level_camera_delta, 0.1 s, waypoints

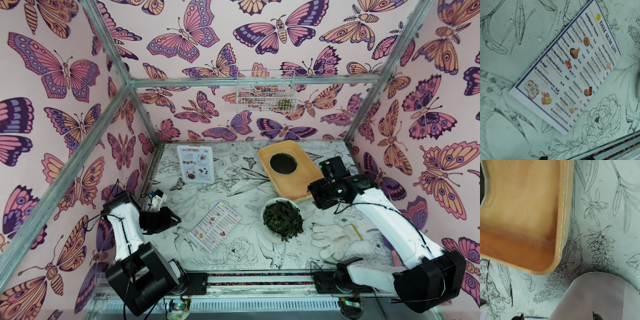R 278 700 389, -17 91 37, 37 41 -83, 41. L -253 731 300, 54 80 27, 79 -59 15, 25. Camera 880, -1 77 64, 100 1 0

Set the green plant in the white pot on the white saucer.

R496474437500494500499 L500500499500499499501
